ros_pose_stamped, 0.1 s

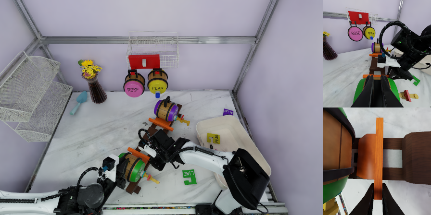R 211 -18 80, 15 46 -87, 88 -47 -9, 14. L 159 85 216, 88 -46 -11, -46 -89 2, 14. Camera -126 -55 884, 64 -1 -77, -2 -100 0
right_pose: {position: {x: 0.2114, y: -0.0182, z: 0.0797}, orientation: {x: -0.836, y: -0.487, z: -0.189, w: 0.167}}
right_gripper: {position: 0.0139}
left_pose: {position: {x: 0.1586, y: 0.0854, z: 0.2160}, orientation: {x: 0.726, y: -0.169, z: 0.646, w: 0.165}}
left_gripper: {position: 0.0143}

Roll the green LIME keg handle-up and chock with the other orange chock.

right_pose: {position: {x: 0.2105, y: -0.0187, z: 0.0762}, orientation: {x: -0.839, y: -0.487, z: -0.180, w: 0.165}}
right_gripper: {position: 0.0000}
left_pose: {position: {x: 0.1584, y: 0.0855, z: 0.2142}, orientation: {x: 0.728, y: -0.180, z: 0.643, w: 0.155}}
left_gripper: {position: 0.0127}
